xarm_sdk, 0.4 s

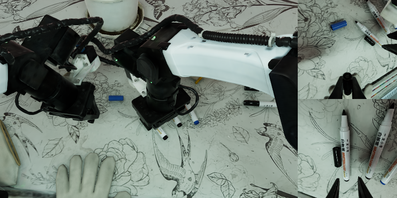R 225 -5 44, -1 -1 -100, 63 -78 0, 29. L 212 139 84, 12 -41 -90, -25 -89 38, 13. Camera -108 -5 703, 51 4 -86, 7 -100 0
right.set_servo_cartesian([225.1, -4.6, 44.1, 180.0, 0.7, 38.9])
right.set_gripper_position(264)
left.set_servo_cartesian([212.2, 138.7, 84.3, 157.4, -11.9, -10.6])
left.set_gripper_position(123)

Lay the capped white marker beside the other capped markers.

right.set_servo_cartesian([224.9, -3.3, 38.6, 179.9, 0.5, 38.7])
right.set_gripper_position(254)
left.set_servo_cartesian([212.1, 138.7, 84.1, 157.5, -11.8, -10.6])
left.set_gripper_position(0)
